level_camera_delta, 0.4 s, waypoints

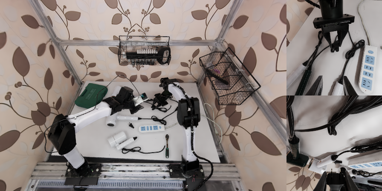R 80 776 526, -52 85 -12, 55 22 -81, 27. L -20 685 472, 63 67 40, 36 20 -91, 33. Camera 878, -1 78 63, 100 1 0

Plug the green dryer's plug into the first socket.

R457460476486522523489 L504501501502503499499
